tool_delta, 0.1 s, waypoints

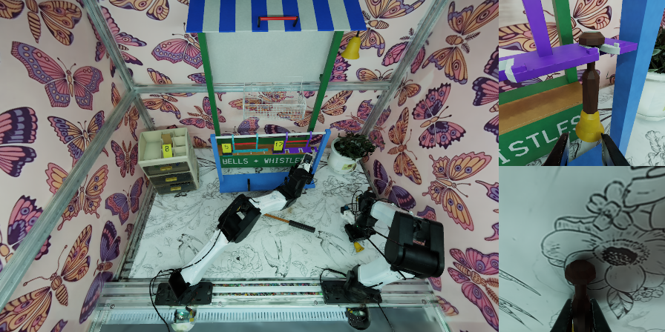R 439 887 312, 3 99 -11, 97 0 25, 12. L 257 745 618, 41 10 91, 91 7 -42, 26. Camera 903, -1 78 63, 100 1 0

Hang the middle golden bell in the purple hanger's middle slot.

R501501499499501499491 L533503484500505497501
